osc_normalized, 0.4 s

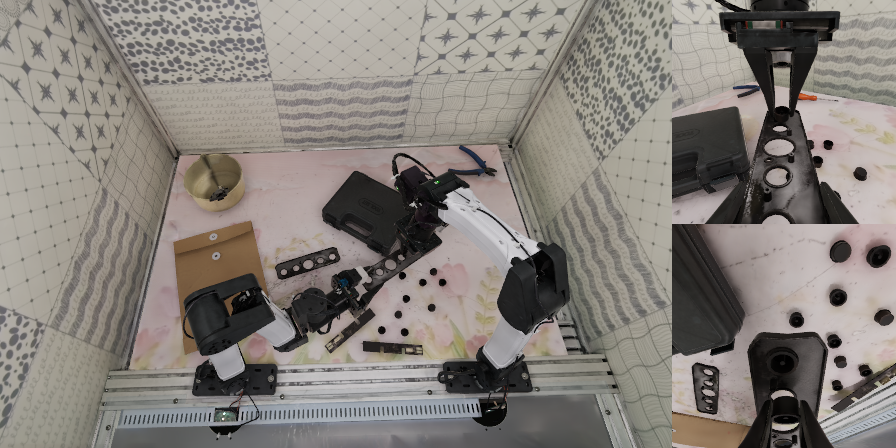R 272 -124 143, -7 16 -98, -82 -57 -4, 20. L 206 -32 129, 57 -82 -6, -82 -57 -5, 49. Camera -139 38 977, 51 2 -86, -1 -100 -2

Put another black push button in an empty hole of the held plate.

[0.005, 0.011, -0.035, 0.001, 0.022, 0.001, 0.67, 0.000, 0.000, -0.012, 0.006, 0.003, 0.000, 0.47]
